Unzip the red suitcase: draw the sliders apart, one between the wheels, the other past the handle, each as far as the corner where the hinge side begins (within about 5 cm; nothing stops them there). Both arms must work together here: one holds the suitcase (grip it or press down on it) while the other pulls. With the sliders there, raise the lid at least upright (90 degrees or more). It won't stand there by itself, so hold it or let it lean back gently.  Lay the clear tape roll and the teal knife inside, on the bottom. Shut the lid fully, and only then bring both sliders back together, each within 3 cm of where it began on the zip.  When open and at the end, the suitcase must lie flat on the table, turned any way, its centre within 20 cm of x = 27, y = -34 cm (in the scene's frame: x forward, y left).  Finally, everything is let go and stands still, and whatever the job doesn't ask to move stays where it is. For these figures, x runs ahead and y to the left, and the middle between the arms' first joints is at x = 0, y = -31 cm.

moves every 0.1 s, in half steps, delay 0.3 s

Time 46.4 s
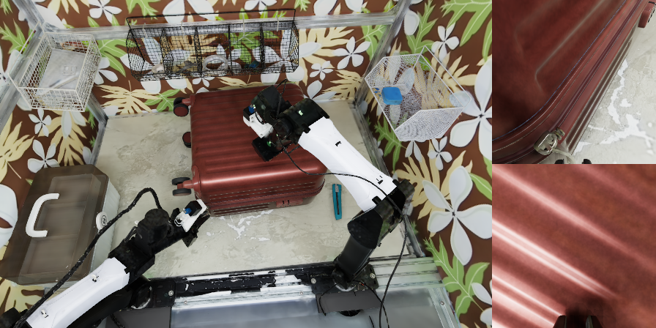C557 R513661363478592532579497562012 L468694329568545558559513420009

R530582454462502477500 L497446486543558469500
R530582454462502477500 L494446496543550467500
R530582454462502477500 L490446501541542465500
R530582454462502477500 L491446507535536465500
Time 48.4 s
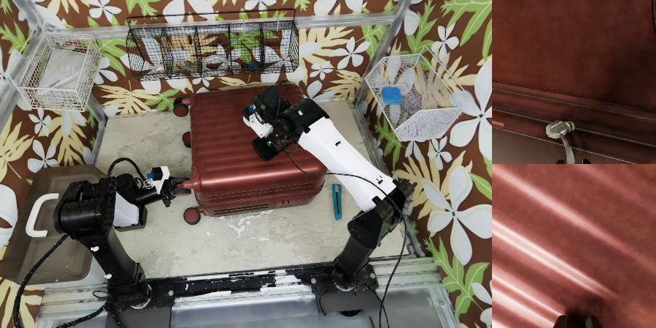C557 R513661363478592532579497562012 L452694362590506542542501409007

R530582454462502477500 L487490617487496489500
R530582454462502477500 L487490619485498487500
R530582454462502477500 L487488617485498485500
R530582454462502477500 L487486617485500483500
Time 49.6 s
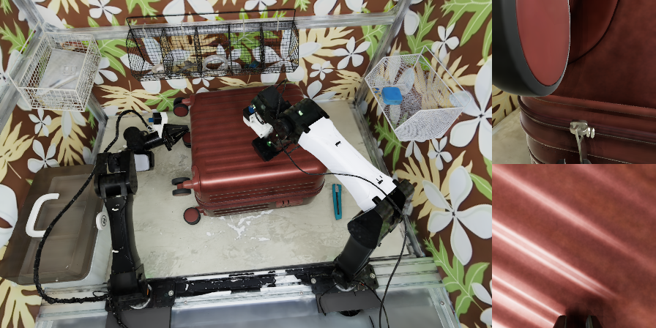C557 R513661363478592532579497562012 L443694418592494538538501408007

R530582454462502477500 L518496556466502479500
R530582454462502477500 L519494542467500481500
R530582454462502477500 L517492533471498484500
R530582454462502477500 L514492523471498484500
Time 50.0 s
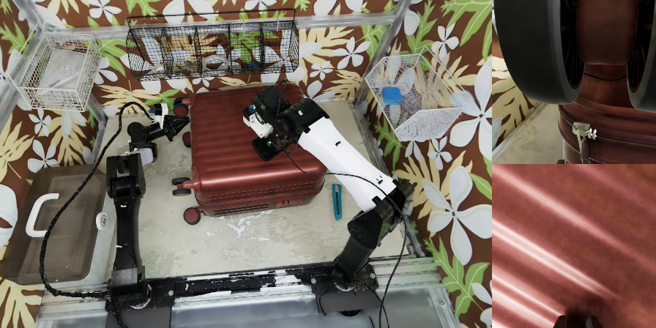C557 R513661363478592532579497562012 L444694427593490535535501406007

R530582454462502477500 L513492519471498484500
R530582454462502477500 L511492517471496486500
R530582454462502477500 L511492515471496486500
R530582454462502477500 L511492515471496486500
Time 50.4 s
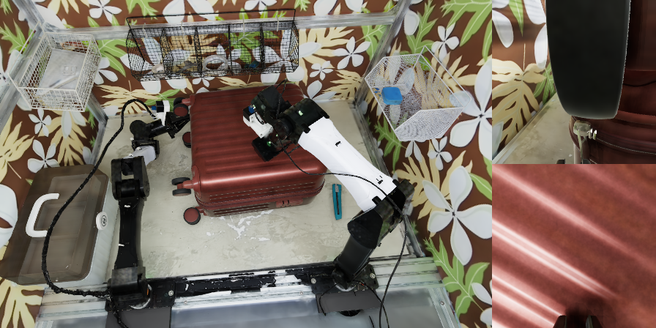C557 R513661363478592532579497562012 L445694430594490534534501406007

R530582454462502477500 L511492515471496486500
R530582454462502477500 L509494515471496486500
R530582454462502477500 L509492513473498486500
R530582454462502477500 L505494508475500488500
R530582454462502477500 L504494504479502492500
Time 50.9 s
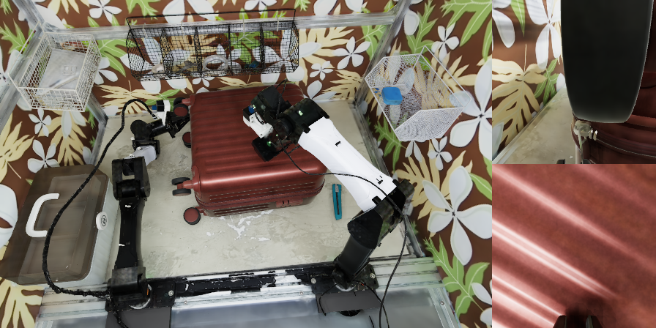C557 R513661363478592532579497562012 L445694430593489535535499406007

R530582454462502477500 L502494500482502495500
R530582454462502477500 L502494500486502495500
R530582454462502477500 L500494498490504497500
R530582454462502477500 L500494498492504499500
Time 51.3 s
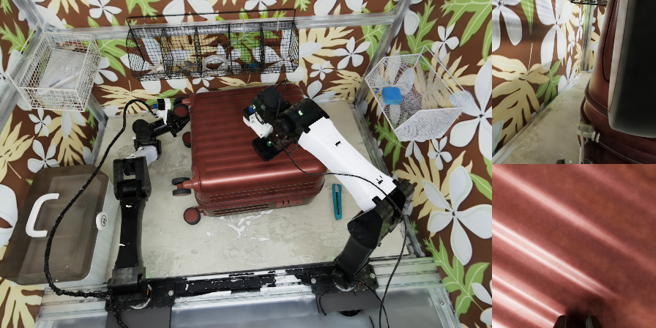C557 R513661363478592532579497562012 L446694432592488537537492407008

R530582454462502477500 L500494498
R530582454462502477500 L500494498
R530582454462502477500 L500496496
R530582454462502477500 L500496498502502502490
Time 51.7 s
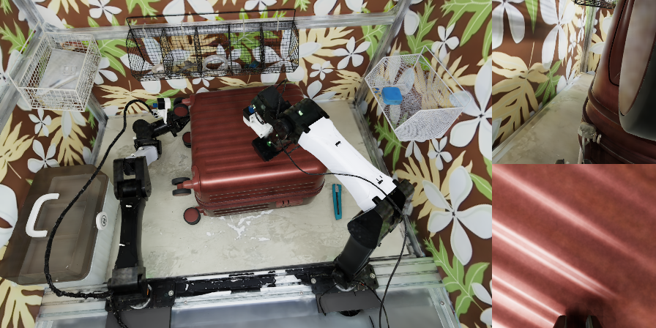C557 R513661363478592532579497562012 L446694432592488538536487408009

R530582454462502477500 L500496498
R530582454464502477500 L500496498506500502492
R530582454464502477500 L500498498508498503492
R527578460466502479500 L500498500508498503514
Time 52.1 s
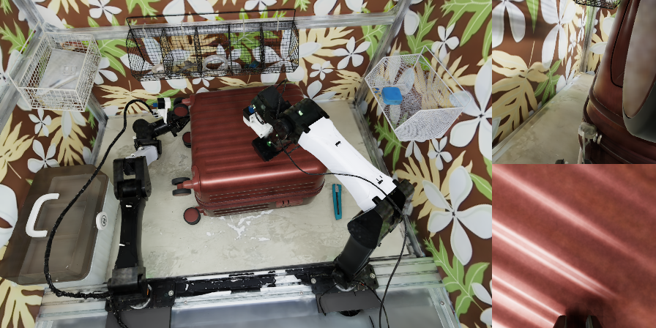C557 R513661363478592532579497562012 L446694432592488538536486408009

R525574464469502482500 L500500500510498503511
R514550479481500488500 L500500498512498503508
R505528492492500495500 L499520492517500507500
R500492504507502509500 L487544485519500512500
R495456514525502520500 L479556482521500514500
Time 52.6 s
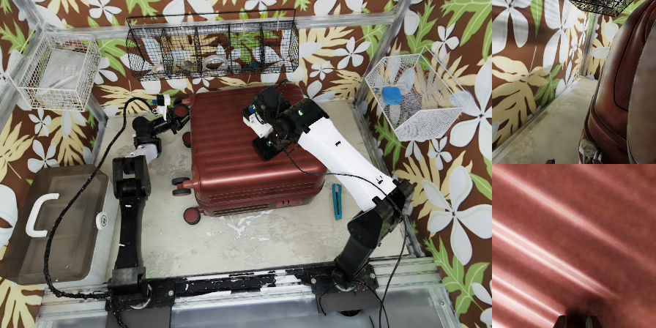C557 R513661363478592532579497562012 L447688433591486539537483409019

R513434509532510527500 L472560472525496518500
R534412503540516533500 L463566463526490524500
R571416488536526531500 L452566444524480532500
R600432480528534528500 L447548432527474540500
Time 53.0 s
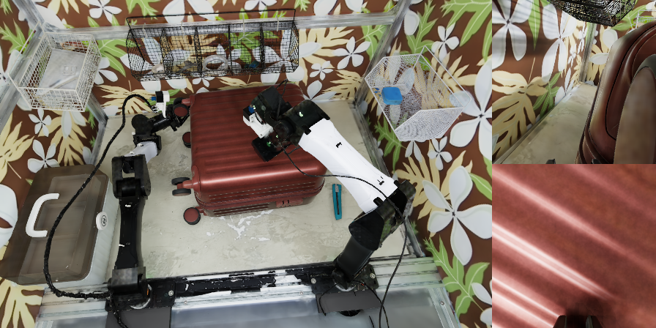C557 R513660364476590537579496561012 L447687433591486539537484408019

R626462478518542522506 L459526413527472544500
R636484479513546517506 L470520401524470548500
R638496477513548515507 L485526386519476544500
R636498477515548515500 L493532379513482537500
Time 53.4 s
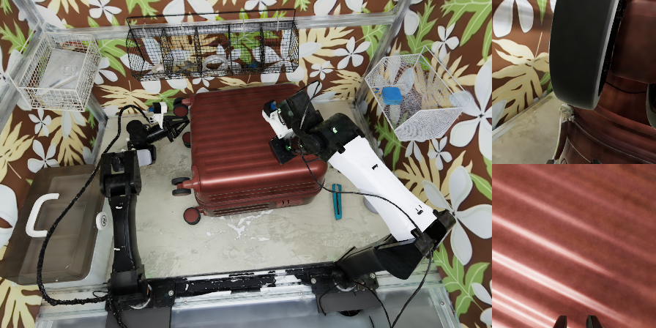C557 R528650360474581553587496549014 L441692422587496550549485414019

R630506476519548516506 L500540374508488531500
R626514478521548516505 L504544368502494524500
R620530481519550514507 L500542376489492515500
R615542487519550512505 L493538383479490508500
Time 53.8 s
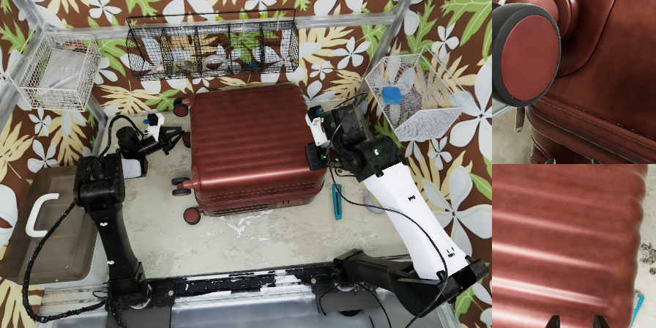C557 R552652355488579561597497524022 L441688403580508560561492421019

R605558496517550509506 L480536400462480497508
R600568502517550509500 L471536413447472490508
R592576507517548507500 L463532431431462479513
R591580511519550508500 L463530441420458472509
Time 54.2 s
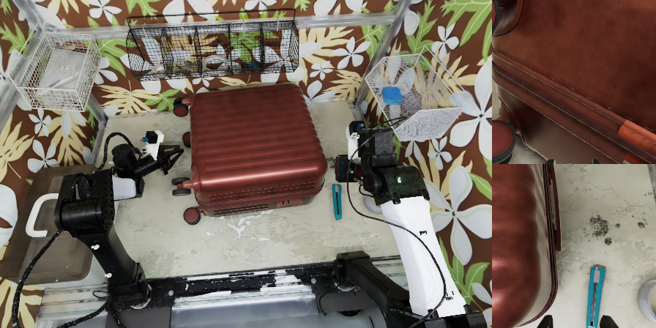C557 R574662350507577564600497493030 L441689384574518565567483428022

R585586511518548505500 L470530446416454467514
R585588511518548503500 L478534444414454465510
R574580508516542501500 L489536441415456463514
R564572505514538501500 L497534440415458463509
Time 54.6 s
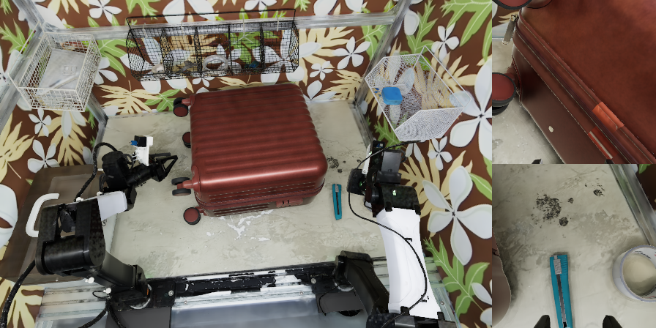C557 R589680347522579557594498466032 L437683375561530573576453455040

R546552506512528501500 L505524438417460463513
R532538503512522501500 L507510438420460466509
R518516505512512501500 L507506432422460466514
R510506503510508501500 L510508427422460466510
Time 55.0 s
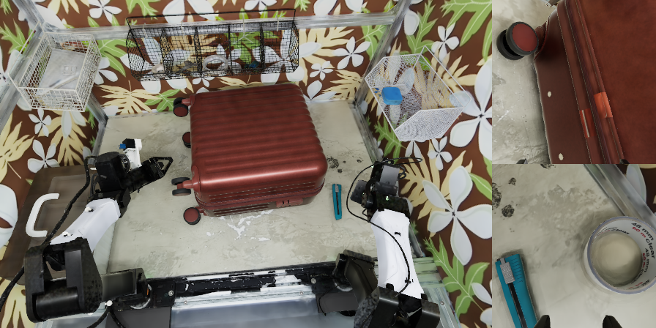C557 R599696344532581549586497448032 L435681367550547573570428498057

R506500504510504503500 L510510423420460466514
R506498504510504503500 L510508419420460466510
R504498506510504503500 L510504419420460466514
R502498506510502503500 L513502415420460466510
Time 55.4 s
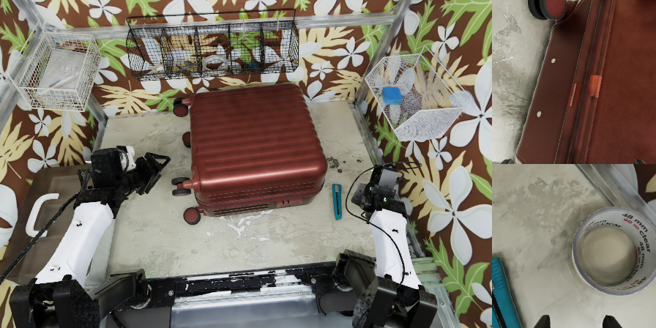C557 R600699344534581548584497445032 L436674357543561566550422539075

R502498506510502503500 L515498415422460466506
R502498506512502501500 L517496415423462464500
R500498506510502503500 L520490423425464464500
R498496506508500503500 L524484430429466464500
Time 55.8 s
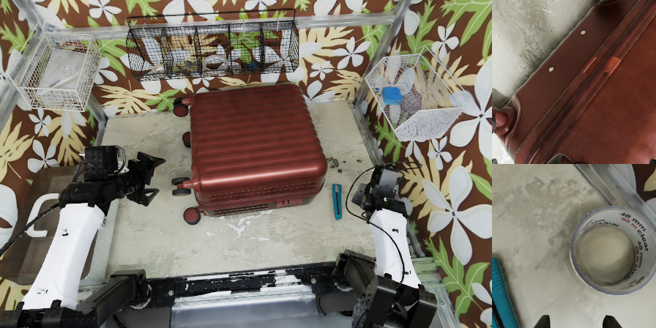C557 R601699344535581547583497445032 L438668345540574555522434572090

R500494506506500502500 L528486448438474469500
R500496504 L529490462448482472500
L525496484466496479500
L522500502479506486500
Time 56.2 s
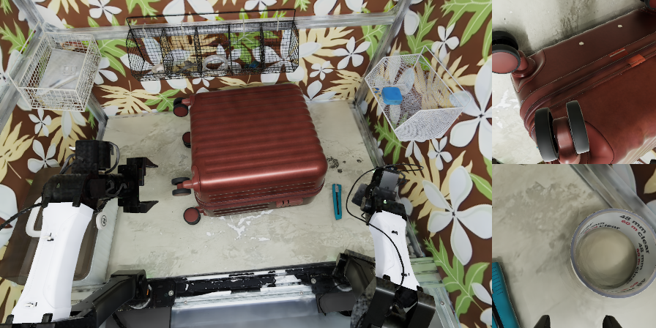C557 R601699344534580550583499444032 L439660335541581543492456590090

L521508510489512489500
L519514512493516491500
L517516511492516493500
L517516511494518494500
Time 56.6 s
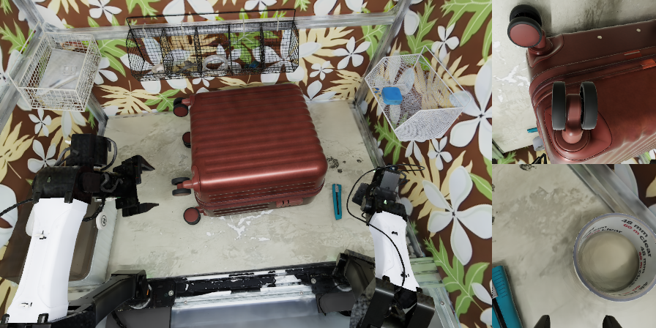C557 R601698345534579551583500444032 L440656332542582538482467593090

L517516513494518494500
L517516513496518494500
L513514513498516496500
L509506509502514498500
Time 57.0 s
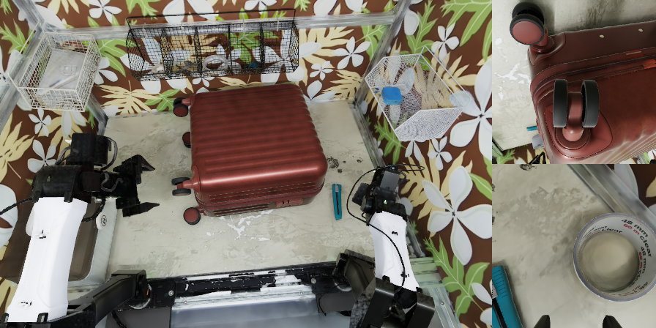C557 R601698345534579551583500444032 L441656332543582537481469593090

L506502504504512498500
L502502504502508500500
hold
hold
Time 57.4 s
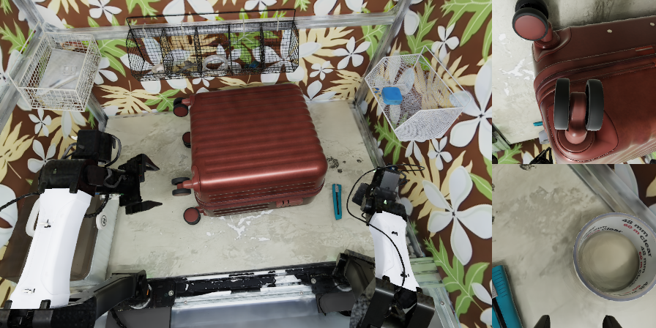C557 R601699345534579551583500444032 L442658333547582532486471595090

hold
hold
hold
R507498515504498496500 L503502518506494500500
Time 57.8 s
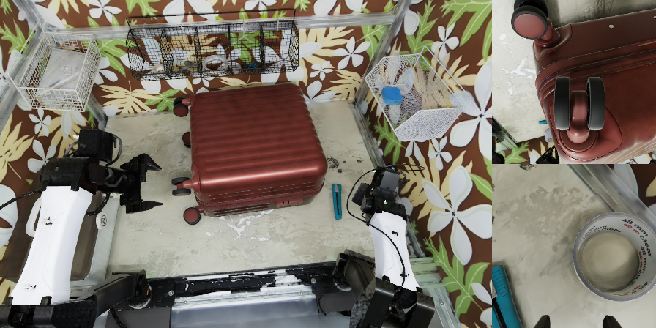C557 R601699345534579551583500444032 L443658333548582531489471595090

R514496531510498495500 L507506535510490501500
R522506550515498493500 L520522548512488501500
R529514562515496493500 L530540553510488501500
R535528567512496495500 L536556549506490500500
R537536569512496495500 L538562547504490500500
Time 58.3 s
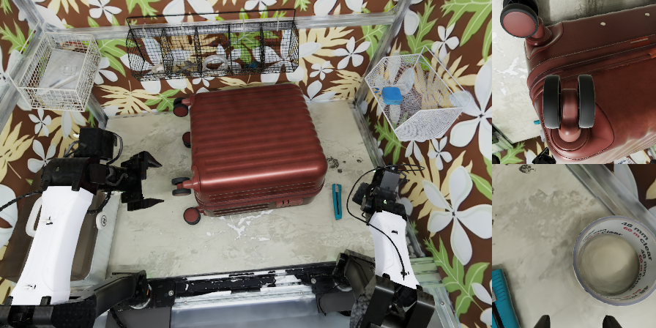C557 R602700347535578552583500444032 L444658337548580535487467593090

R531540561510496495500 L533564535500492500500
R524540550506496496500 L526562524498494502500
R517530537506496498500 L515546513498494504500
R514522529504498498500 L508534507496496504500
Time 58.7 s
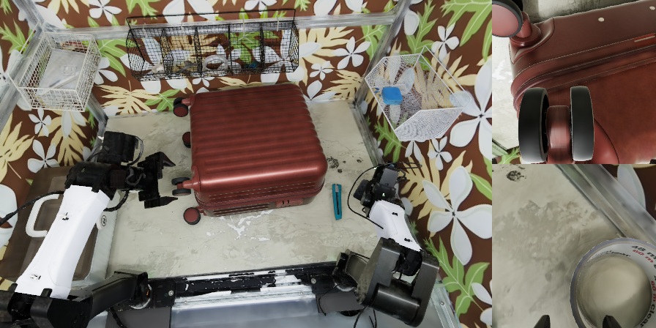C557 R607709353535579551582500443032 L452668341549580535488466593090

R508514521 L502524502496496504500
R505512514502498500500 L498522500496496504500
R501508510500498500469 L496520498496496504460
R500508506498498500469 L496518498496496504460
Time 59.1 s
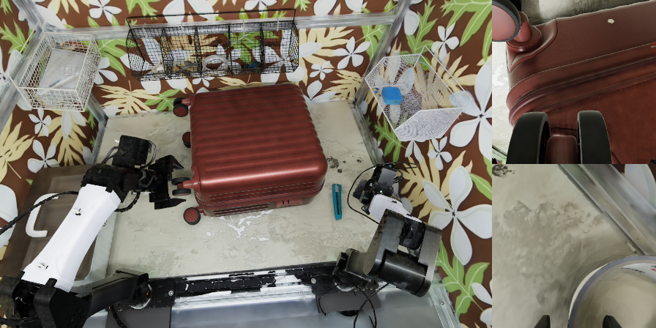C557 R609714357535579550582500443032 L454672342549580534488467594090

R496508504498496502488 L496516498496496504460
R494510502498496504491 L496512502498496502460
R494510502498496504491 L496510506500496502460
R494510502498496504491 L498510504500496502460
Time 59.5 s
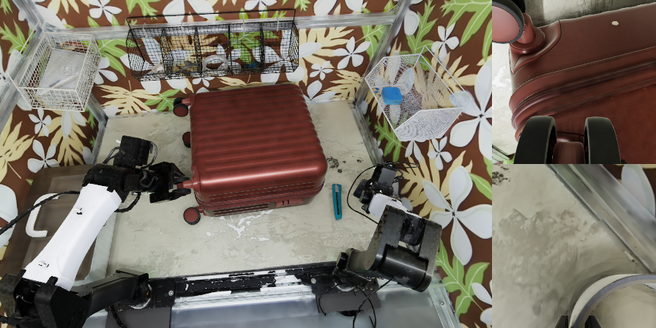C557 R610714357537578551582499442010 L454673341549581532489469594047

R494510502 L498510504500496502460
R494510502 L498510506
R494510502 L498510504
R494510502 L498510504
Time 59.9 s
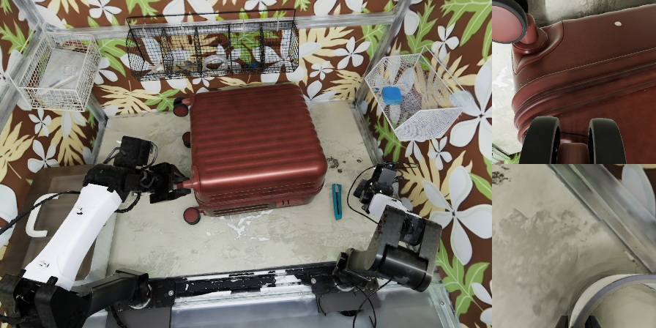C557 R610714357536578551582499443010 L454673341549581532489469594047

R494510502 L498510504
R492508493494498504491 L496506500496496502490
R489508487490498505491 L496502498494496502490
R484494477487498507491 L499490492492500501490
R479482466485496507491 L499476488488504501490
R466458453488494505491 L508460473486516499490
R462434451492492501491 L515446461488526495490
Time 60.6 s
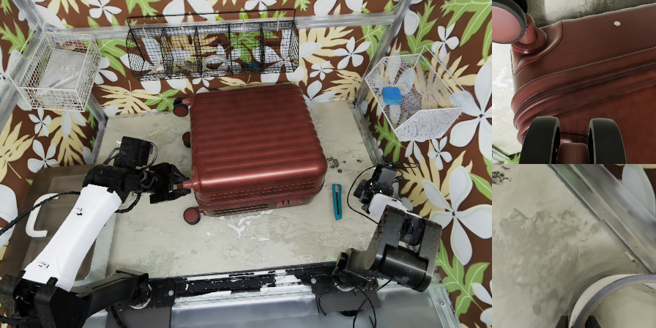C557 R610714357536579550582499443010 L454673341549581533489469594047

R450414448498486500491 L524436444497538492490
R438408445500480498491 L530434428501550486490
R426404450500474498491 L531446408505556484490
R419400454498468498491 L535452392509560483490
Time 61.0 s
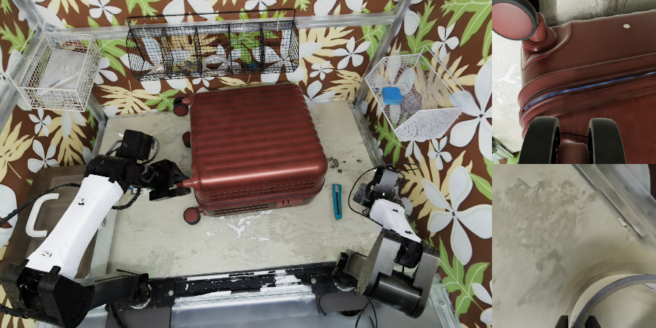C557 R604707348533582548583499445010 L454670342548584526489476596047

R418396473496462500491 L533454382518560481490
R419394486496460500491 L532454374523560482490
R428402502498462500491 L530458368526560480490
R437410513500464500491 L530460368526558480490
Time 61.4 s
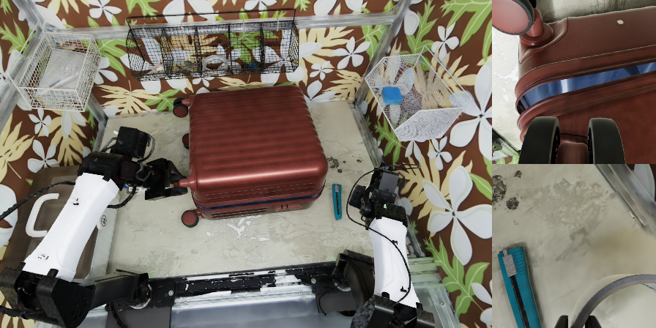C557 R593691343526579556591499459010 L453668338548584526492475596047

R455430516500474500491 L530464372528558478490
R466444519502480498491 L530464376528556478490
R481460515504488498491 L529464380528556478490
R491468511506494498491 L531462382528554476490
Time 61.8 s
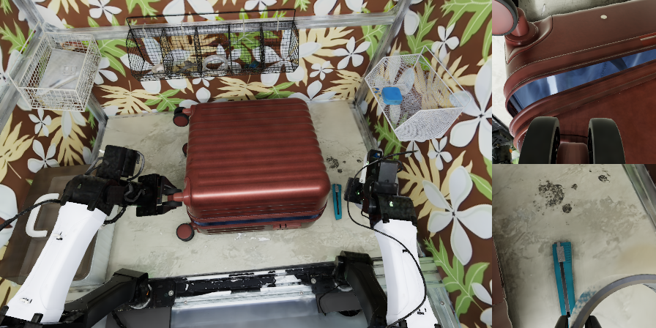C557 R582678345515579560597500476010 L450667326549581531498465594047

R495470508508496499491 L533464386530556476490
R497472510508496499491 L535464386534556479490
R497472510508496499491 L537462391539560483490
R497470510508496499491 L536460395547564486490
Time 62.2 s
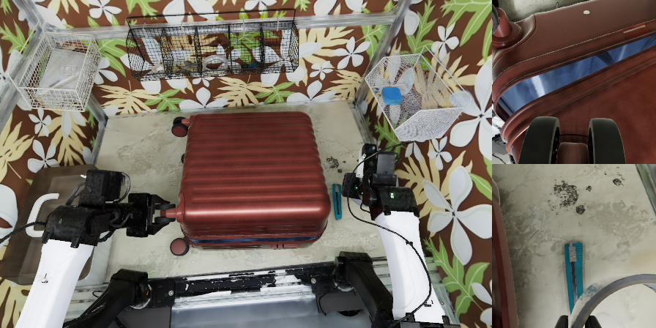C557 R580677345512580558598500480010 L447666315552577537501456590047

R497470510508496499491 L528454422558564497490
R497476510508498499491 L522452444570560507490
R498486506 L508450479569548517490
R498496502 L491446507570534526490
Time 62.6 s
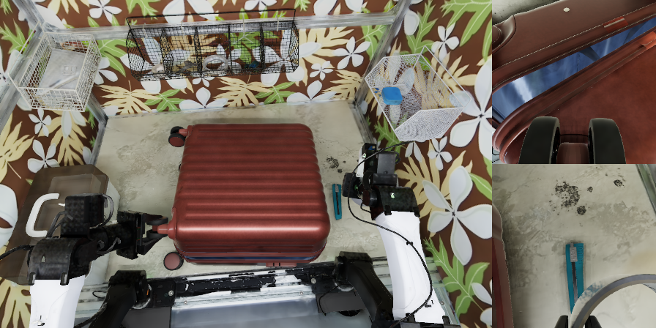C557 R580675346512579560598500481010 L444665305553571545504444583047

R500496502 L480450521558514527490
R500496502 L469454532544498526490
R500496502 L475462532525484516490
R500496502 L479468534510474505490
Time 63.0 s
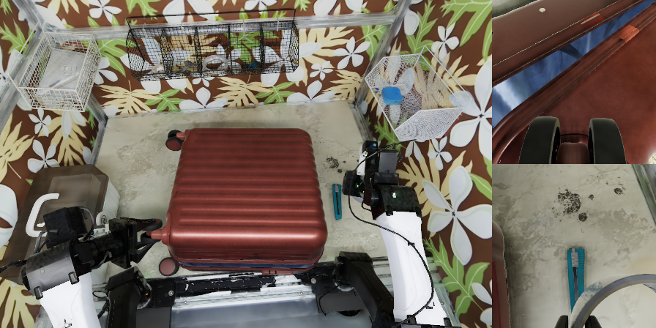C557 R580673346512579560598500481010 L442663305554564555504433574047

R502496502 L488474531502472498490
R502496502 L496478528499474490490
R502496502 L504478522503484488490
R502496502 L513478517505496488490
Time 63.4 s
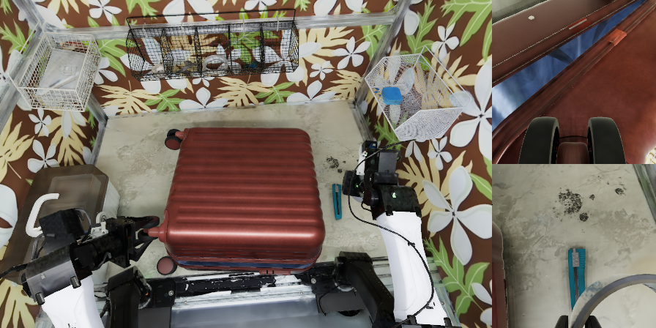C557 R580673346511579561598500482010 L441663306549567556504434575046

R502496502 L513476517509498487490
L513472519511498487490
L513472519513498487490
L510470521513498487490
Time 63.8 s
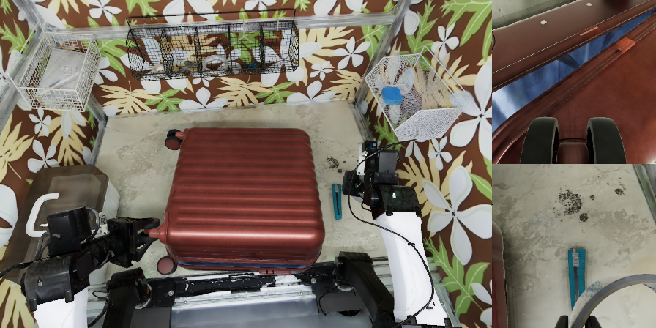C557 R580673347511579561598500482010 L441664305546570555503437578046

L510470521513498487490
L510468521515500487490
L510468521515500487490
L512468521515500487490
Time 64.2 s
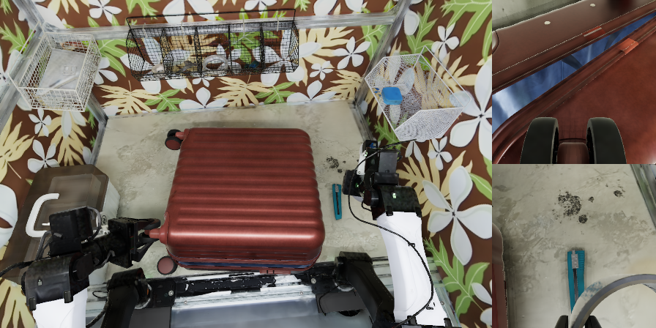C557 R580673347512578561598500482010 L441664305546570554503438578046

L513470519513500487490
L513470519513498487490
L513470519513500487490
L511470519513498487490
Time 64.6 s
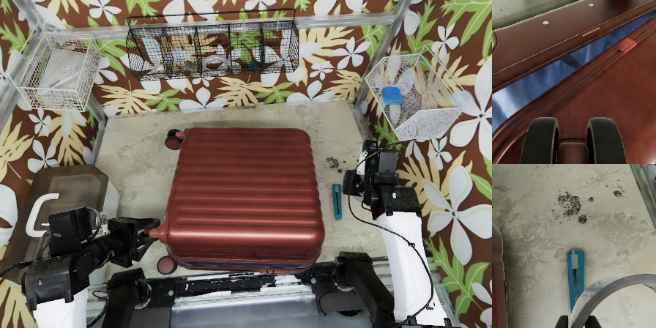C557 R580673347512578561598500481010 L441664305546570554503437578046

L511472517511500487490
L511474515511500487490
L511476513509500489490
L511476511507498489490
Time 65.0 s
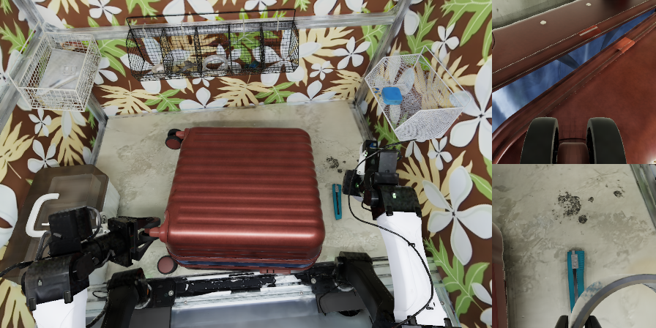C557 R580673347512578561598500481010 L441663306547569556503436577046

L511478511507498489490
L509478509505498488490
L510480507505498488490
L510482507505498488490
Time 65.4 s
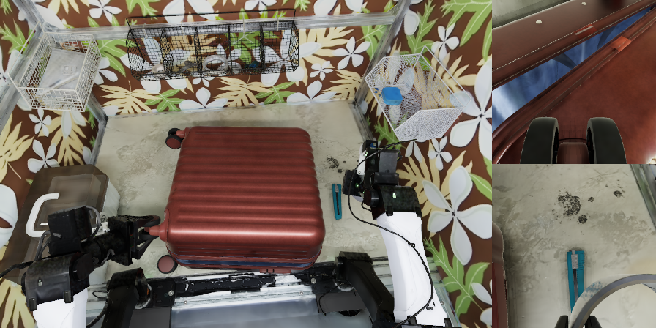C557 R580673347512578561598500481010 L441663307547568557503435576046

L510482507505498488490
L516474499507510489490
L523464490511520487490
L513438507517518487490
L508418521521514488490
L499390544527506490490
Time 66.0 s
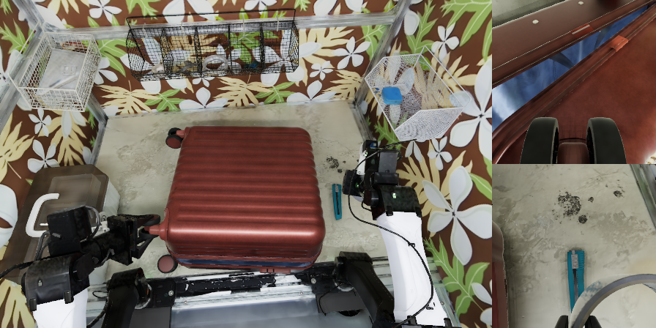C557 R580673347512578561598500481010 L441662308548566558503433574046

L491372563533500491490
L493352586543496491490
L496338600549492492490
L502342606551494492490
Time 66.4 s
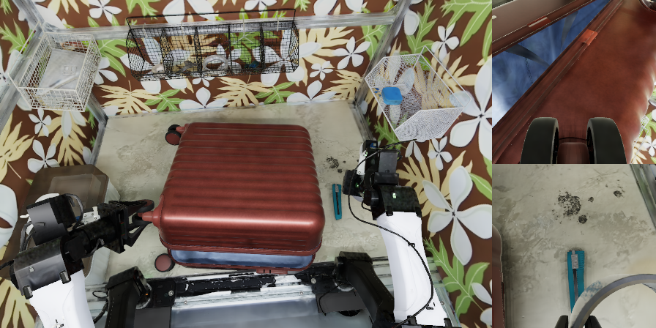C557 R580673347512578561598500481010 L439648316550557565504423564046

L503342611553496494490
L507348613555498494490
L507350615556500496490
L507354619558498497490
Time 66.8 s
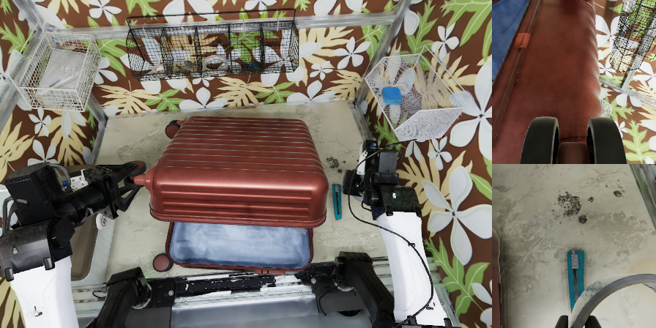C557 R580673347512578561598500481010 L439627332551539576503410544046

L507358621560500497490
R496502498500496500491 L506366623562498497490
R494504496498494500491 L504378625562498499490
R477506488498480500491 L504388625562496499490
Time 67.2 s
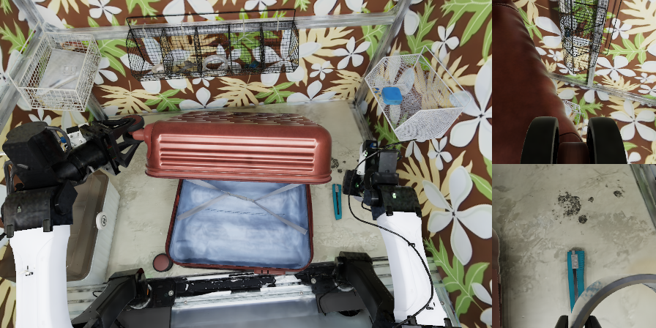C557 R580673347512578561598500481010 L440611353553521582502403523046

R461508481496468500491 L504394627562496499490
R436510467494448500491 L504406629562494499490
R419516454492434499491 L502416629560494499490
R402520440490420497491 L502432631560494499490
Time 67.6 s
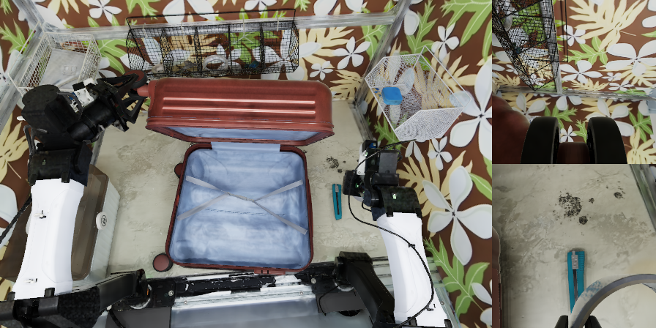C557 R578672346510577563599499486010 L441601376555501583501400500046

R393522433490412497491 L500444632558494499490
R389526429490408497491 L500462632552492498490
R393528427492408497491 L498478632548492498490
R395528426492410497491 L497492616538492497490
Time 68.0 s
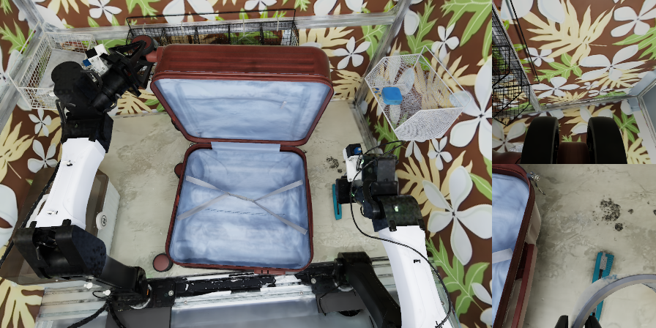C557 R565669341489575565598497521010 L442598401556481580499403477046

R397530426494410498491 L496502604530492498490
R398534424494408498491 L498504574518492497490
R402538424494408500491 L497504558512492497490
R404542424494408500491 L496498532504492498490
